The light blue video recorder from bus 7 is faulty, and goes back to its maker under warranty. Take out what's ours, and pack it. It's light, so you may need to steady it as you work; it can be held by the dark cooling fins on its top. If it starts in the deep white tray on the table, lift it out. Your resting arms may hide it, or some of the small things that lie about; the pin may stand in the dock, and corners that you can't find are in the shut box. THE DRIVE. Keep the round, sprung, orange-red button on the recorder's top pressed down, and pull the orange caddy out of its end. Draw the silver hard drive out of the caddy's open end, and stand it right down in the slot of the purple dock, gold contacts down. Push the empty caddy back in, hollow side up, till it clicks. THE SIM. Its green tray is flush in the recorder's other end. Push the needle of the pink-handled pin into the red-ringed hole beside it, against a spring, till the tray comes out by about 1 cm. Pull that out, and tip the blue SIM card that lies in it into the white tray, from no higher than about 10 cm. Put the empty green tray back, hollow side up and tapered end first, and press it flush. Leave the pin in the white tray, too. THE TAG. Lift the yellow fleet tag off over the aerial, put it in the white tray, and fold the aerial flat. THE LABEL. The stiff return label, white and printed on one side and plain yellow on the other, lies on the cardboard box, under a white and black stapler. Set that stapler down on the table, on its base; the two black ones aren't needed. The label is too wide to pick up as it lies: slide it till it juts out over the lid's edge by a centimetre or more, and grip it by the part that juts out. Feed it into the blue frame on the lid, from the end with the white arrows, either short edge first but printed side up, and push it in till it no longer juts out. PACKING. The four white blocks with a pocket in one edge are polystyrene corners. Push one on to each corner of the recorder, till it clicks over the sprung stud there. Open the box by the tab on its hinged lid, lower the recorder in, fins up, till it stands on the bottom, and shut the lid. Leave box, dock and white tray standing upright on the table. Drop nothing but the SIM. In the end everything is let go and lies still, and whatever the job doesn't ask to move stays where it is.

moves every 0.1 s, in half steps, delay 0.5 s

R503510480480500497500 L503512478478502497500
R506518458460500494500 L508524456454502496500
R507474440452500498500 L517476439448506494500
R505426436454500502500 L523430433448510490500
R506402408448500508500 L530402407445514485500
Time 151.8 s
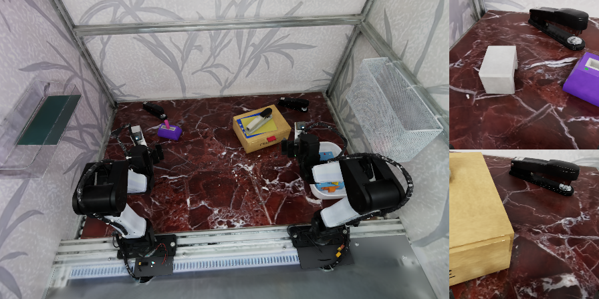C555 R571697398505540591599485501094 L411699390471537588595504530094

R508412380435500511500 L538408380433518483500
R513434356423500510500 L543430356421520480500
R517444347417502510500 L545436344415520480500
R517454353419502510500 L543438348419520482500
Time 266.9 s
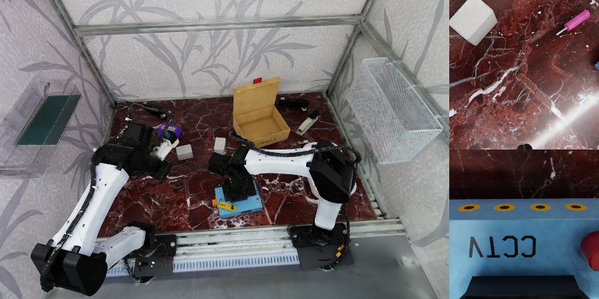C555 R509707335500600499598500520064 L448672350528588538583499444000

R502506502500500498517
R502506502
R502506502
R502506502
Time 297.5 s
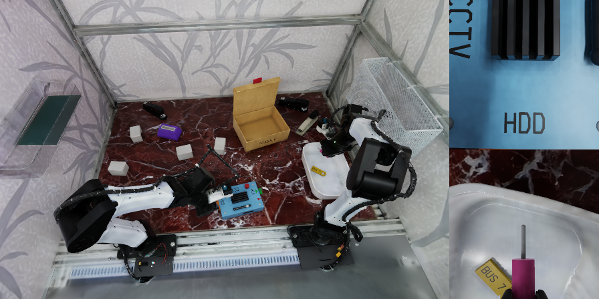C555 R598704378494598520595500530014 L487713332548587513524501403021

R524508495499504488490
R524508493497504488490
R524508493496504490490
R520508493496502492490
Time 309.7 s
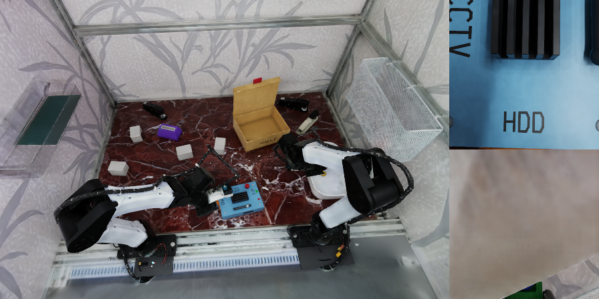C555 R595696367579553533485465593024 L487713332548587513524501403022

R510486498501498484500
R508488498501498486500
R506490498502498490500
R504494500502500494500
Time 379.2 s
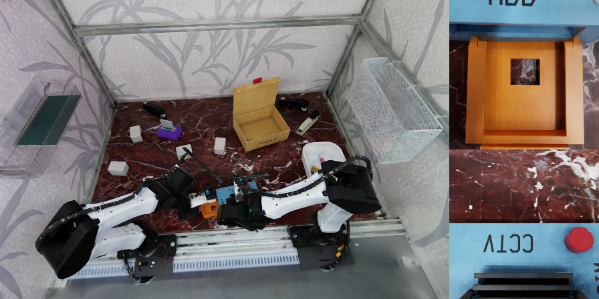C555 R509708337485571569598499522064 L471715328545589508522498403022

L499502488
L499502488
L499502488
L498504490
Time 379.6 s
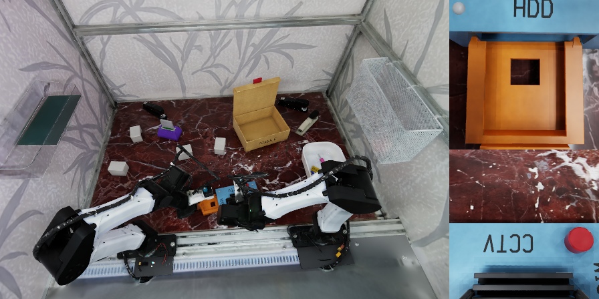C555 R509708337485571569598499522064 L470713330548587512523501403022

L496504492
L496506494
L496504496
L498504498
hold
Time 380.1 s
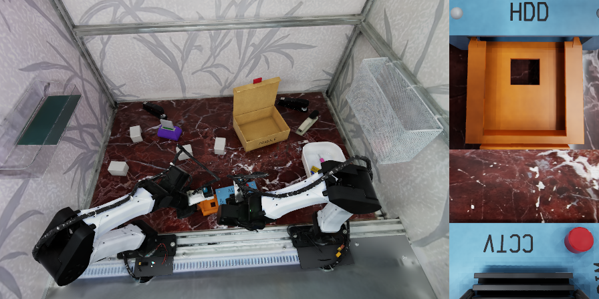C555 R509708337485571569597499522064 L471713329549586511521500402022

hold
hold
hold
L506500502
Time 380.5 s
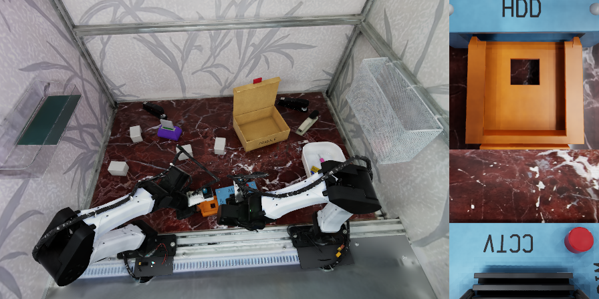C555 R509708337485571569597499522064 L470713329549587510521499402022

L512500503
L516500503
L522496509500498498490
L525494513
L527490517504496496490
L533484522506496494490
L500500500500500500490
L500500500
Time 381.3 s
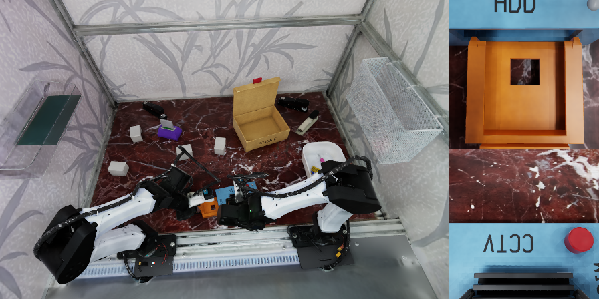C555 R509708337485571569597499522064 L471715327548588507520497402022

hold
hold
L500498500
L498496504502504498490
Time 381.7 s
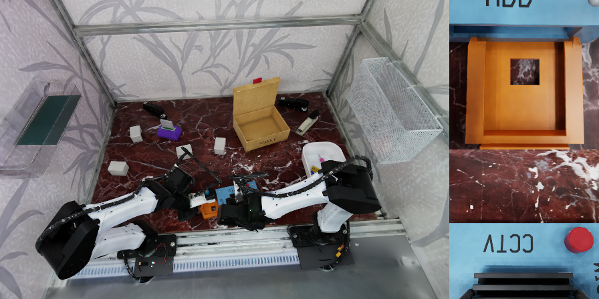C555 R509708337485571569597499522064 L471715327546588507521496402022

L496492506502506498490
L496490510504506496490
L495488512504504496490
L497484514506502496490
L500486510
L504486508
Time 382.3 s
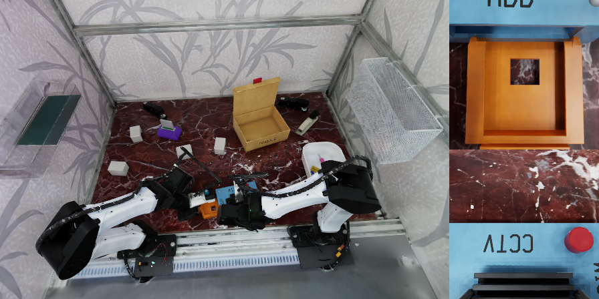C555 R509708337485571569597499522064 L471715327547588506521496402022

L504490506
L504490506
L504490506
L504490506
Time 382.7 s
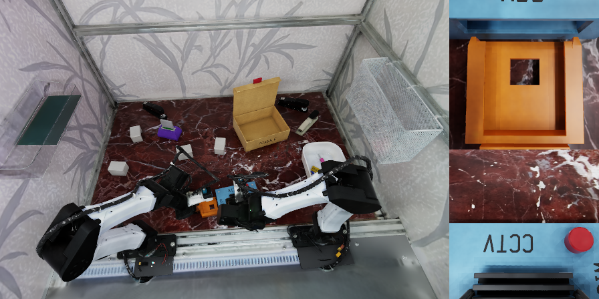C555 R509708336485571569597499522064 L469715329548587507520497402022

L504490506
L506490506
L506490508
L506490506
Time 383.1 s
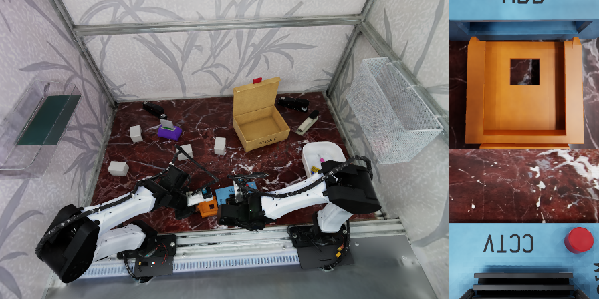C555 R509708336485571569597499522064 L469715329548587507520497402022

L504494504
hold
hold
hold
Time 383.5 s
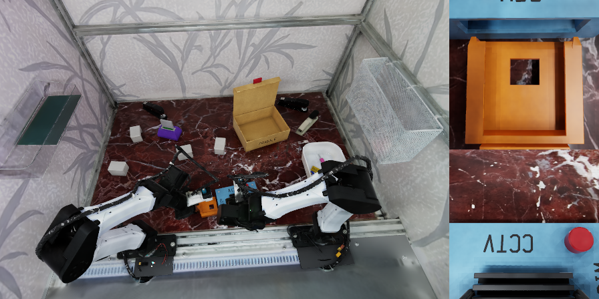C555 R509708336485571569597499522064 L469714329548587507519498402022

L506502498
L512500499
L512500501
L516500505
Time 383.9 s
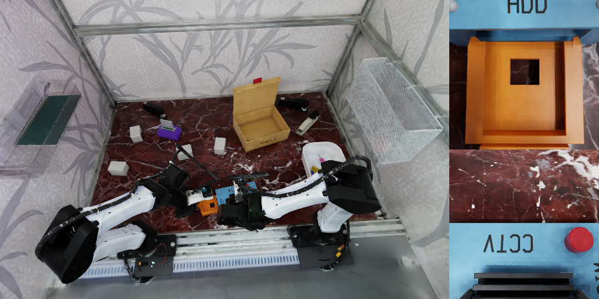C555 R509708336485571569597499522064 L470713329549587508519498402022

L518502507500496500490
L500500500500500500490
L500500500
R496500500
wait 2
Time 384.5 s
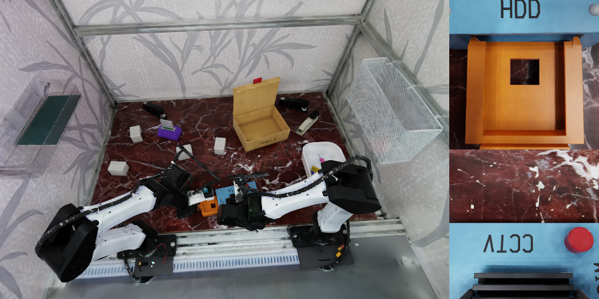C555 R509708337485571569598499522064 L471713329548587507520497402022

R496500498 L494504498500498500490
R496500500 L488506497500496500490
L488506497
L488508495
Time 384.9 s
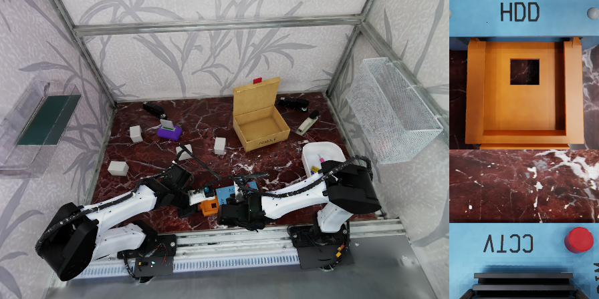C555 R509708337485571569598499522064 L471713329548587507519498402022

L492510494
L494510494
L494512494
L494510494
L494510496
L496508498
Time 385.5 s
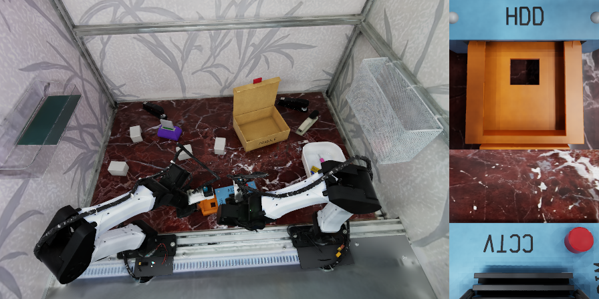C555 R508708337484571569597500522064 L471712329549587508520498402022

L498506500
hold
hold
hold
hold
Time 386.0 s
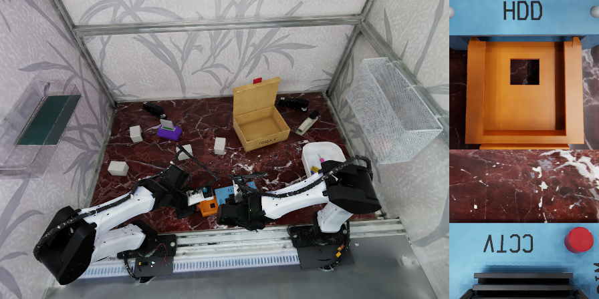C555 R508708336484571569597500523064 L470713329548587508521498402022

hold
L504502500
L510500500
L516500501
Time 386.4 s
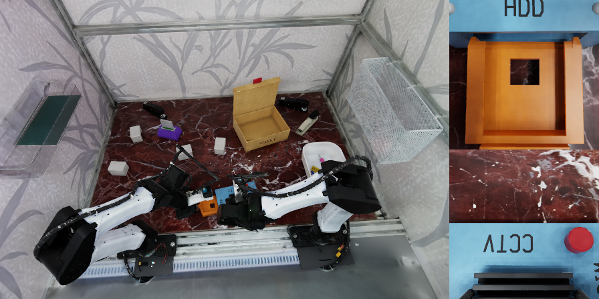C555 R508708336484571568597499523064 L470713329549587508521498402022

L500500500
L500500500
hold
hold
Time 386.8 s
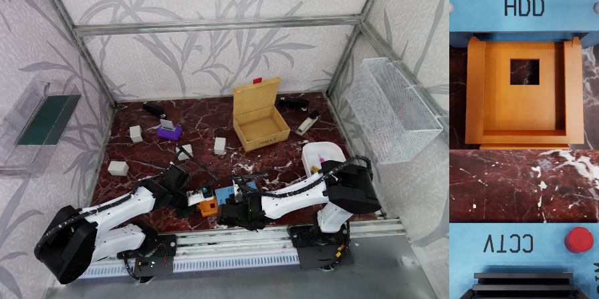C555 R508708336484571569597499523064 L470714329549587508521497402022

L498500496
L498498496
L498496496
L498494498500502500490
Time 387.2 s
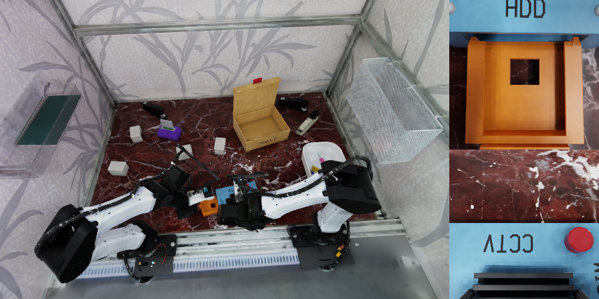C555 R509708337485571569597499522064 L471713329549587509522497402022

L498494498
L498496498
L500494496
L500494496
L500494498
L502496498
L502496500
L502496502
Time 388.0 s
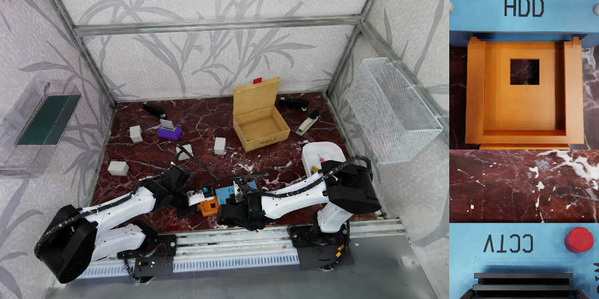C555 R509708337485571569597499522064 L471713329549587508522497402022

L502496502
L504496502
L504496504
L504496504
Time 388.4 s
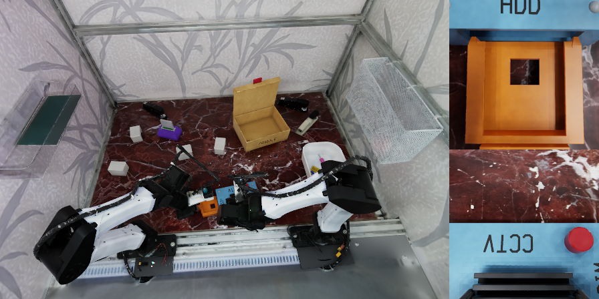C555 R509708337485571569597499522064 L470713328548587508521497402022

L504496504
L504496504
L502496506
L502496506
L502496504
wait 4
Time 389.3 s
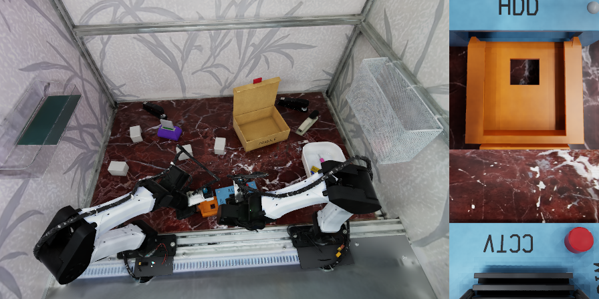C555 R509708337485571569597499522064 L470713328548587508521497402022

L504500500
L506498500
L510498502
L514500505
L518502505
L520500505
L518500505
L520500503
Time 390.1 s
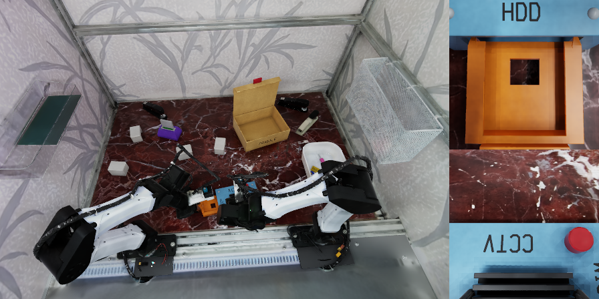C555 R509708337485571569597499523064 L471712329549587508520498402022

L522500503
L522500503
L522498503500498496490
L522498503
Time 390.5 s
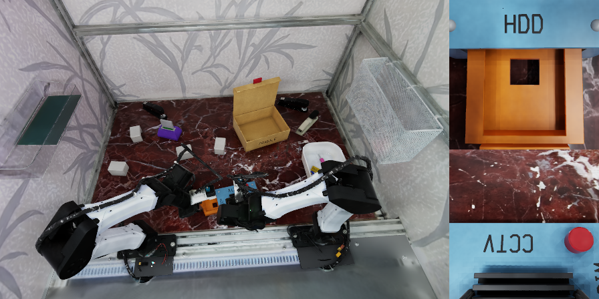C555 R509708337485571569597499523064 L473713329548587508521498402022

L522498503
L524498505
L524498505
L524498505
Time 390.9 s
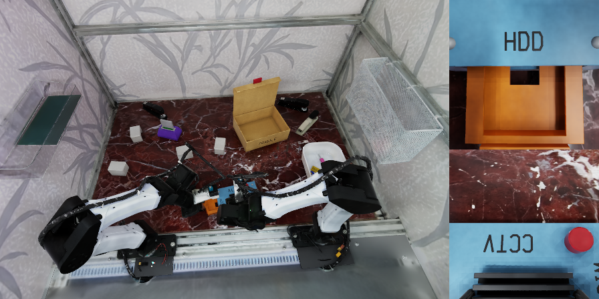C555 R509708337485571569597499523064 L475713330548587508521498402022

L520498503
L514498503
L512498503
L510498502
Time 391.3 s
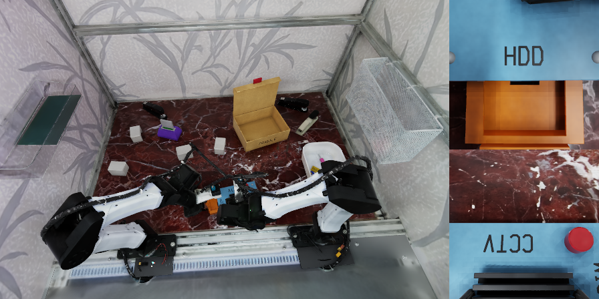C555 R509708337485571569597499523064 L477713330548587508521498402022

L510498502
L510498502
L510498500
L508498500
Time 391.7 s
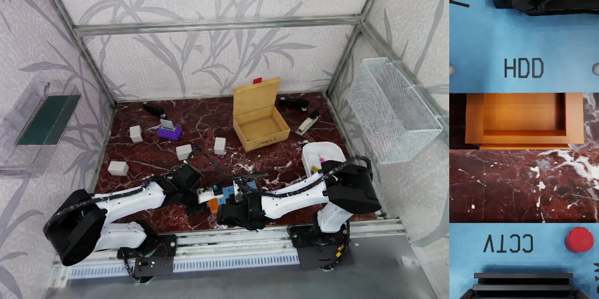C555 R509708337485571569597499523064 L479713331548587509521498402022

L506498500
L504498500
L504498502
L500500498
L498500496500502500490
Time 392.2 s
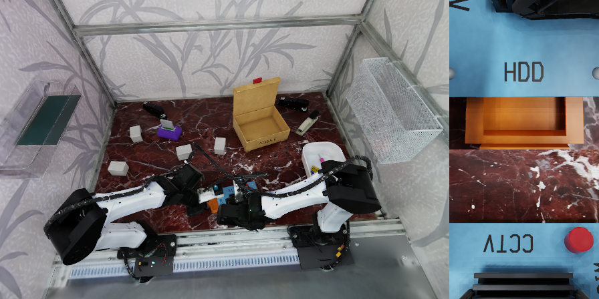C555 R509708337485571569597499522064 L479713331548587509521498402022

L496500496500502500514
L496500496500502500513
L496502496500502500511
L490504498
L486506497500500506500
L486508497500500506500
L494500502504502490500
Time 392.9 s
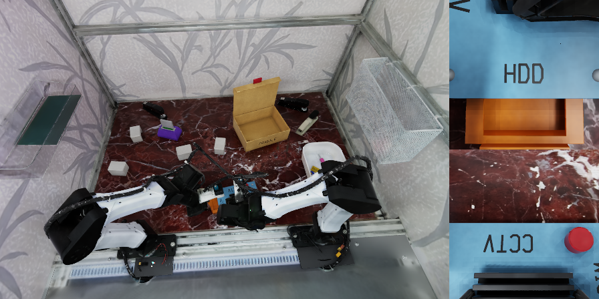C555 R509708337485571569597499522064 L480712331550586508521497402034

L504492504511502475500
L504492502514502467500
L506496500514504465500
L506496502514504465500
L506496504514504465500
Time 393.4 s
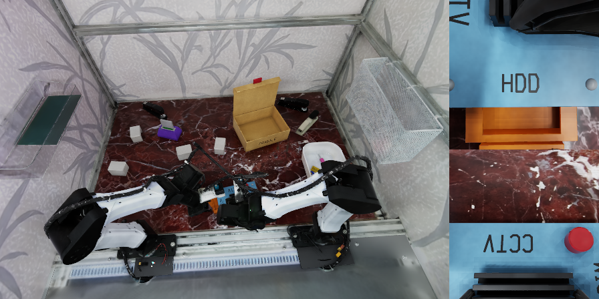C555 R509708337485571569597499522064 L481712331551585508521497402034

L500504498510502468500
L494512494507500474500
L496510494505500484500
L500504496504502490500
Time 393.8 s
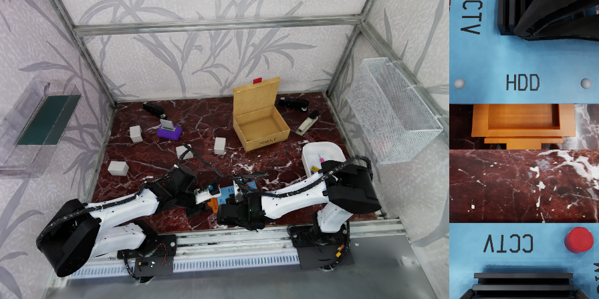C555 R509708337485571569597499522064 L481711331564575513521499402034

L504496502504502492500
L500500500
L498504498
L496508496
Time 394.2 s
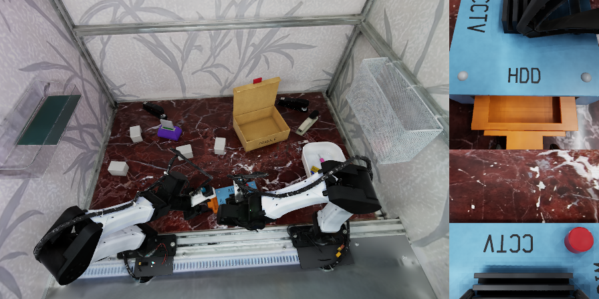C555 R509708337485571569597499522064 L479713330572567516523499403034

L496508496500500500467
L496506496500500500467
L498504498500500500480
L498504498500500502480
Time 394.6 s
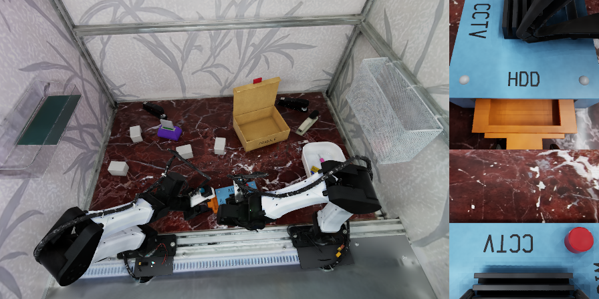C555 R509708337485571569597499522064 L480712331575565517522500402034

L498504498500500502480
L498504498
L498504498
L498504498
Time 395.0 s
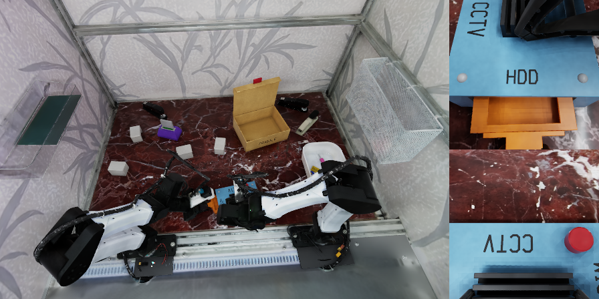C555 R509708337485571569597499522064 L480712331575564517522500402021

hold
L496504500
L496502500
L498502500
L498504498
L498504500
L496502502
L498502500
L498502500
hold
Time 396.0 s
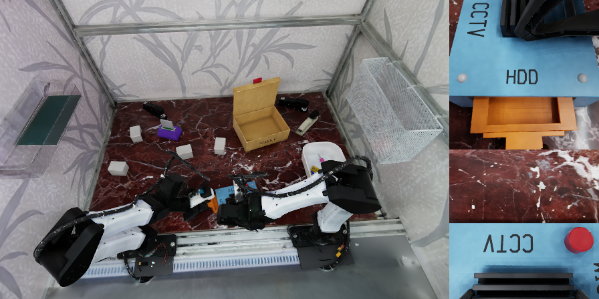C555 R509708337485571569597499523064 L480712331575564517522500402021

L498502502
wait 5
R496500498500500502490 L512496507502500498490
R492498498 L525490513504498496490
R490498498498500504490 L535484516506498494490
R486496497498500508490 L541478518506500492490
R480496495498500510490 L543476514506502490490
R476494493497498512490 L547476512506506490490
R466492490495496516490 L543470512509506488490
R457488488495496520490 L539466512511506484490
R449484486495494524490 L535462512511506482490
R439480483495494528490 L534460510511506482490
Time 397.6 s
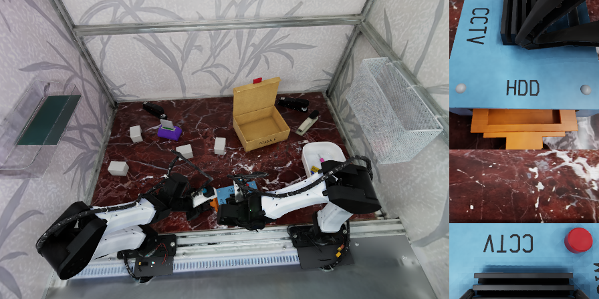C555 R509708337485571569597499522064 L483712331575564518523501403021

R433478483494492532490 L537456512513508481490
R425474480492492536490 L539450514515508479490
R419470478492490538490 L543446516515508479490
R413468476492490540490 L545444516517510477490
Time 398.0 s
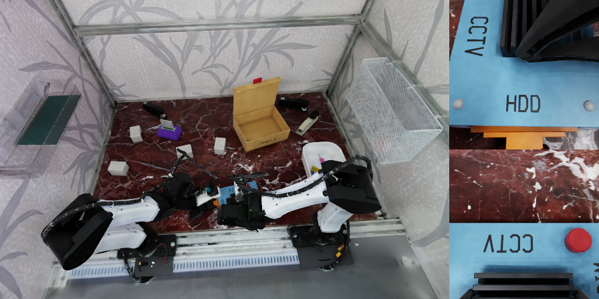C555 R509708337486571569598498522064 L485712332574564517522501403021

R413468476492490540490 L545444516517510477490
R413468476492490540490 L543444516517510477490
R413468476492490540490 L543444516517510477490
R413468476492490540490 L543444516517510477490
R413468476492490540490 L543444516517510477490
R413468476492490540490 L543444516517510477490
R413468476492490540490 L543444516517510477490
R413468476492490540490 L543444516517510477490
R407466474492490544490 L549432520519510473490
R401462473492490546490 L555420523523512469490
R397460471492488548490 L561410527528512465490
R393458469490488550490 L565400529530514461490
R391456469490488552490 L567394531530514459490
R387454469489488554490 L570388533532514457490
R387454469489488554490 L570388533532514457490
R389454469489488554490 L570388533532514457490
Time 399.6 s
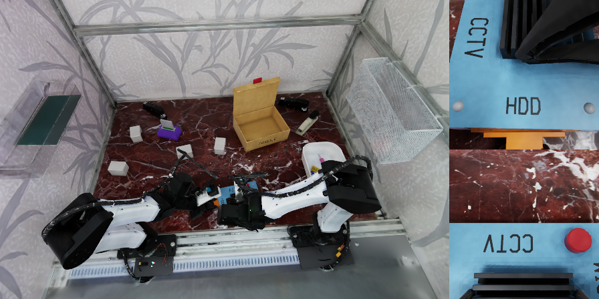C555 R509708337486571569597498522064 L486712332574564518522501403021

R389454469489488554490 L570388533532514457490
R389454467489488554490 L570388533532514457490
R389454467489488554490 L570388533532514457490
R389454469489488554490 L570388533532514457490
R389454469489488554490 L568388533532514457490
R389454469489488554490 L568388533532514457490
R423468478492492538490 L547422522521510471490
R456482490495496520490 L523458513513506485490
R480492495498500510490 L508482504504502494490
R504504502498502500490 L492506496498500502490
R514508505500504496490 L486514491496500506490
R524512507500504490490 L483522487494498508490
R522510505500504490490 L485522487494500508490
R522510505500504492490 L485520487494500508490
R522510505500504492490 L485520487494500506490
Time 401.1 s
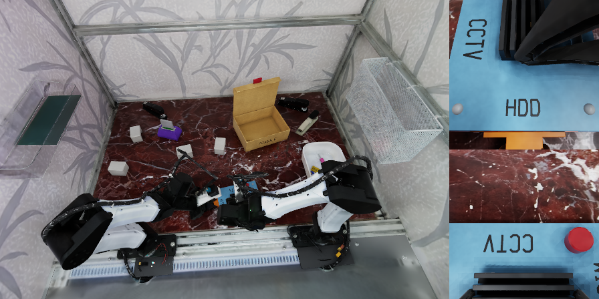C555 R509708337485571569597498523064 L486712332574564518522501402021

R522510505500504492490 L485520487494500506490
R522510505500504492490 L485520487494500508490
R522510505500504492490 L485520487494500508490
R522510505500504492490 L485520487494500508490
R522510505500502492490 L487520487494500506490
R522510505500502492490 L489518487494500506490
R520510505500502492490 L489518487494500506490
R508504500500500496490 L496508492498502502490
R496500496500498502490 L504498496500502498490
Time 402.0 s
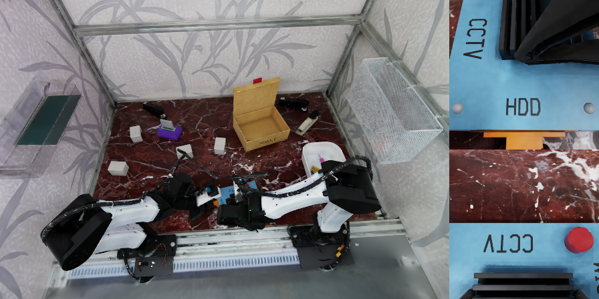C555 R509708337485571569597498523064 L485712332574565518522501402021

R496500496 L508494498502504498490
R498500496 L510490498502504496490
L510490498
L510490498
L510492500502504496518
L510490500502502496518
L510490500502502496516
R498500498 L518478507504502490500
R498498498 L521472511507502488500
R498498498 L521472511507502488500
R496498498 L507492488496508498500
L490516463484512507500
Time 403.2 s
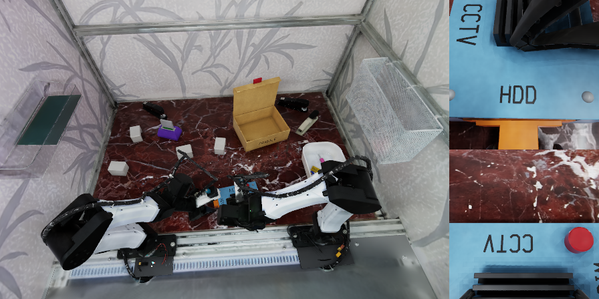C555 R509708337486571569598499521064 L484715330572568516522500402038

L456500466481502513500
L425480472479492515500
R510502498498500492490 L403452515475462519514
R520504497499500486490 L401434559471440523514
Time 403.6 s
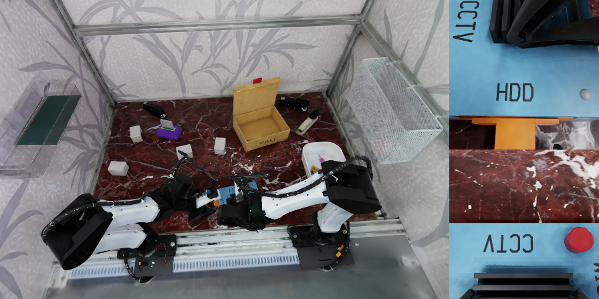C555 R509708337485571569598499521064 L484714330573567516521500402038

R510476498498496490490 L412442576465424526515
R502448498498494492490 L416464574459414530508
R474408507502482504490 L425484570459406530511
R437378513503470522490 L426488579465398528507
